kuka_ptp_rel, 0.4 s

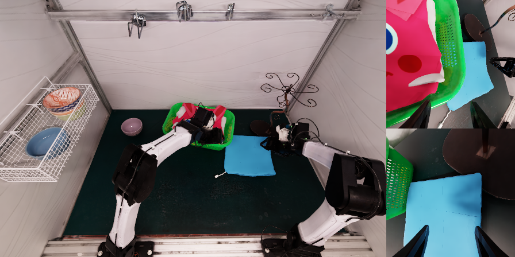R joints -12 102 60 -16 -24 10, 423 -323 76, 56 30 -77, -12 -90 -43, 68. L joints -35 121 99 -27 19 -29, 424 -63 142, 32 -63 -71, -33 -78 53, 53. Camera -58 60 793, 64 -1 -77, -1 -100 0

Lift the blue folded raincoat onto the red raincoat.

R: PTP_REL {A1 -2.12, A2 0.20, A3 -1.05, A4 0.69, A5 -1.53, A6 -2.14}
L: PTP_REL {A1 -1.56, A2 0.19, A3 0.31, A4 -0.36, A5 -1.01, A6 -0.69}
L: GRIP(53.8)
